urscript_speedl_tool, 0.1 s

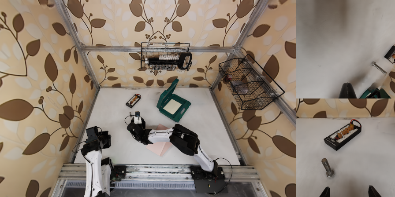R -86 809 469, -17 33 93, 99 8 15, 49. L -262 799 323, 11 80 59, -13 -57 81, 0. Camera 893, 0 77 63, 100 0 0

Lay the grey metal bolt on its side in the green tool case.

speedl(in_tool([-0.022, -0.055, 0.019, 0.05, 0.06, -0.14]), a=5) # right
rq_move(119) # right
speedl(in_tool([0.000, 0.000, 0.000, 0.00, 0.00, 0.00]), a=5) # left
rq_move(255) # left
